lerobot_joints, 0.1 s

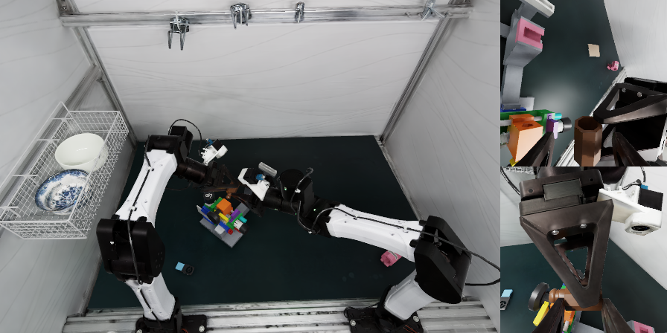R joints 49 92 63 17 -12 -13, 305 100 256, 46 86 -22, 88 -43 17, 35. L joints -8 100 100 -81 52 12, 320 130 256, -2 -79 -61, -39 -56 74, 59. Camera -129 82 875, 64 -2 -77, -4 -100 -1
{"right_j1.pos": 48.7, "right_j2.pos": 92.0, "right_j3.pos": 62.8, "right_j4.pos": 16.8, "right_j5.pos": -12.1, "right_j6.pos": -12.8, "right_grip.pos": 39, "left_j1.pos": -8.0, "left_j2.pos": 100.4, "left_j3.pos": 99.5, "left_j4.pos": -80.7, "left_j5.pos": 52.3, "left_j6.pos": 12.0, "left_grip.pos": 66}

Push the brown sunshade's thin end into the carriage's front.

{"right_j1.pos": 48.7, "right_j2.pos": 92.0, "right_j3.pos": 62.8, "right_j4.pos": 16.8, "right_j5.pos": -12.1, "right_j6.pos": -12.8, "right_grip.pos": 25, "left_j1.pos": -8.7, "left_j2.pos": 98.4, "left_j3.pos": 97.7, "left_j4.pos": -77.4, "left_j5.pos": 51.4, "left_j6.pos": 10.4, "left_grip.pos": 65}
